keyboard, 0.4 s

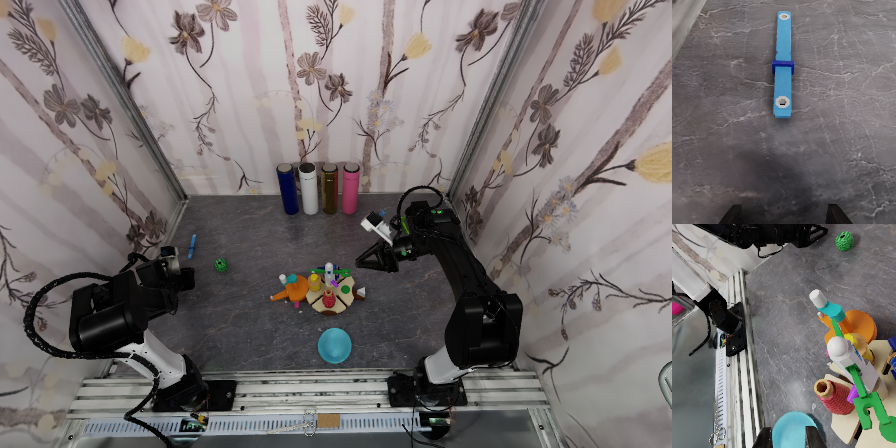R 66 619 392, -90 42 -8, 18 54 82, 17. L -510 851 497, -13 60 79, 98 -3 18, 42. Camera 877, 0 77 64, 100 0 0

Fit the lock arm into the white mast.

L> f1
